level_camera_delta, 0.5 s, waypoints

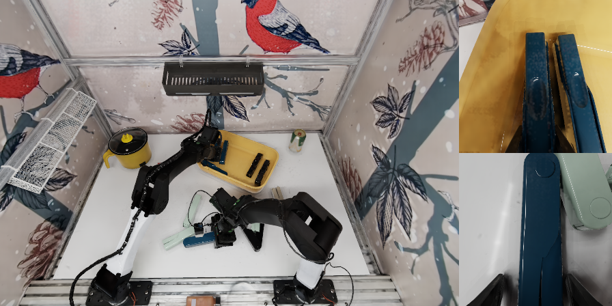R -53 854 304, -45 88 -13, -23 3 97, 60. L -77 828 694, 15 80 58, 97 1 -25, 26. Camera 869, 0 76 65, 100 0 0

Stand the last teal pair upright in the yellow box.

R496501503501502502472 L502517501499501501515
